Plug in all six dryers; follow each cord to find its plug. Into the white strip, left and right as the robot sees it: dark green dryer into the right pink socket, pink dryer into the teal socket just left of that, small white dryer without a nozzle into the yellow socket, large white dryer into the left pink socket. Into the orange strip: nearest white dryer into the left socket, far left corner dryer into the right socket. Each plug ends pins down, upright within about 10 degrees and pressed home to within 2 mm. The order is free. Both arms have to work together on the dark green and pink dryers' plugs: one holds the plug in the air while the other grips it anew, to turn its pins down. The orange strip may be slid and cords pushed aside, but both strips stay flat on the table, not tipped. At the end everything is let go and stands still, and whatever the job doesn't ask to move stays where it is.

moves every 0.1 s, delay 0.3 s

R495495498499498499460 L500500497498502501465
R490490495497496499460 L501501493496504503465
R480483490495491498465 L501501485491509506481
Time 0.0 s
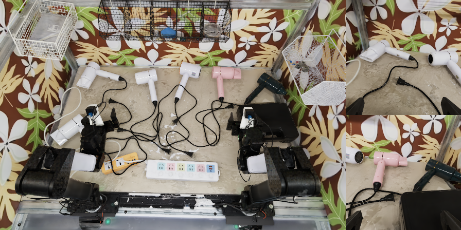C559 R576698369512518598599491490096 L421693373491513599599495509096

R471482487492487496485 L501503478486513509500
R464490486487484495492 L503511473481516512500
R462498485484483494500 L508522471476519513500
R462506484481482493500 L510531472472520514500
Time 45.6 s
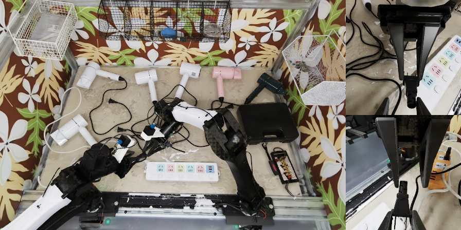C559 R472699323435534432432515572024 L464695321566557549567484428035

L510504501501504498500
L511503501501504498500
L509501499501504498500
L506500499501503498500
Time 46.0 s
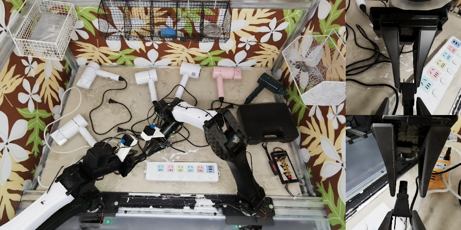C559 R472699323435534432432515572024 L466697323568556547565483426035

L503499498
L503499498
L502500497
L502500497
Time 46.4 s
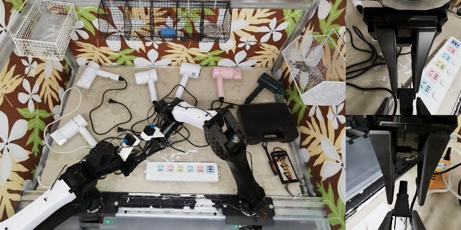C559 R472699323435534432432515572024 L468697323569555547564484425035

L502500497
L502499497
L501499498
hold
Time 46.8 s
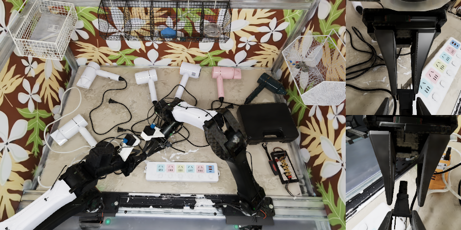C559 R472699323435534432432515572024 L468697323569555546564483425035

hold
hold
hold
L500500500500500501464
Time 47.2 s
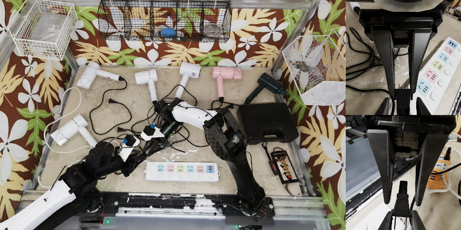C559 R472699323435534432432515572024 L469697323571554546563483424035

L500500500500500501464
L500500500500499501485
L500500500500499501485
L500500500500499500485
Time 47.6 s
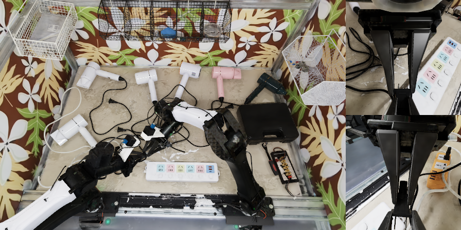C559 R472700323435534432432515572024 L469697322571554546562483424015

hold
hold
hold
hold
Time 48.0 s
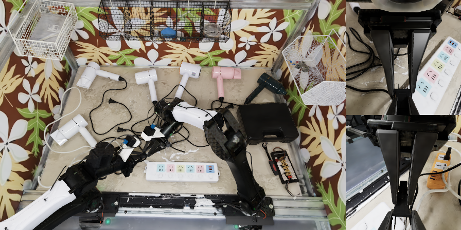C559 R472700323435534432432514572024 L469697322570554546563484424015

R500500500500500500519
R500500500500500500519
R500500500499500500517
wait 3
R504498504 L498500500
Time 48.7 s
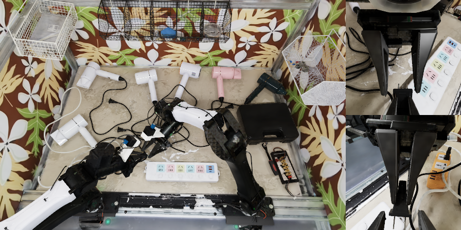C559 R472700323435534432432514572041 L469697322570554546563483424015

R507496509 L497499500
R514493515500502499500 L491494495
R520490520500504499500 L486490490498500502490
R527491520499511498500 L493488490496499503490
R529491517500516496500 L503487492494498505490
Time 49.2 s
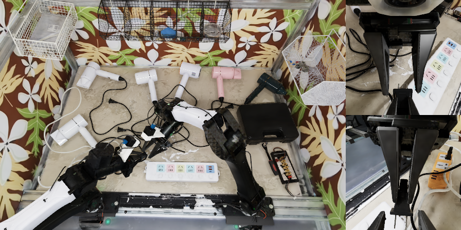C559 R473700323436534431432515571041 L469696322571554546563483424015

R530489513501521496500 L511490495492496506490
R526483518504523497500 L513493499491492507490
R523483524505525497500 L512493504491488507490
R522488528504526497500 L511490506492486507490
